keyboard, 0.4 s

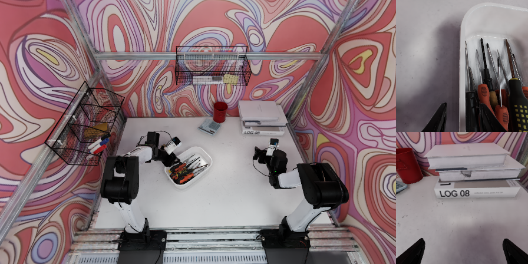R 365 807 550, 4 34 94, 100 4 -6, 92. L -121 837 509, 58 75 32, 60 -13 -79, 37. Camera 898, 0 77 64, 100 0 0

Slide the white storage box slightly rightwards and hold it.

L> f9 x1
